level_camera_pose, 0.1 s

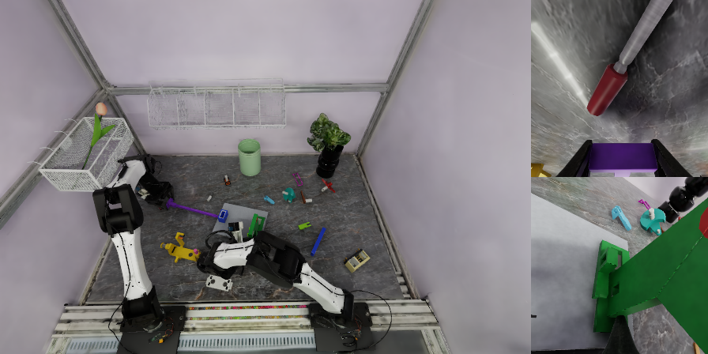R -45 848 381, 47 40 79, 82 -53 -21, 0. L -426 846 542, 24 97 -8, 25 2 97, 50. Camera 878, 0 77 63, 100 0 0
R489712345547540579582447479000 L394711386524597492525502597050

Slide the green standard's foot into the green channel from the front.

R488710346545542579584450479000 L393711385525597492524501597039
